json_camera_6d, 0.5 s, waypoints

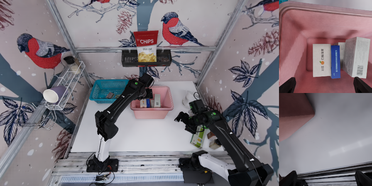R 275 207 745, -32 40 86, 77 64 -2, 86. L 26 23 819, 11 21 97, 99 -10 -9, 86. Camera 886, 0 -65 -76
{"right": {"position": [0.275, 0.207, 0.745], "rotation": [0.560, -0.655, 0.508, 0.766, 0.642, -0.016], "gripper": 0.086}, "left": {"position": [0.026, 0.023, 0.819], "rotation": [-0.080, -0.972, 0.220, 0.991, -0.102, -0.091], "gripper": 0.086}}

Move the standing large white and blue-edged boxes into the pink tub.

{"right": {"position": [0.275, 0.207, 0.745], "rotation": [0.560, -0.655, 0.507, 0.766, 0.642, -0.016], "gripper": 0.087}, "left": {"position": [0.026, 0.018, 0.824], "rotation": [-0.088, -0.978, 0.187, 0.988, -0.110, -0.108], "gripper": 0.087}}
